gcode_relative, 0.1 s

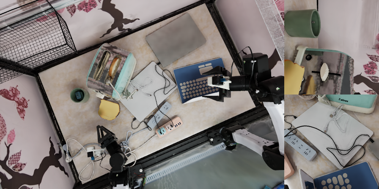R 303 -209 282, 32 69 -65, 90 -43 -2, 93. L 307 294 167, 96 22 -20, 20 -1 98, 44. Camera 327 70 959, 7 -3 -100, -39 -92 0

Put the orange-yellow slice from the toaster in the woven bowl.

M2
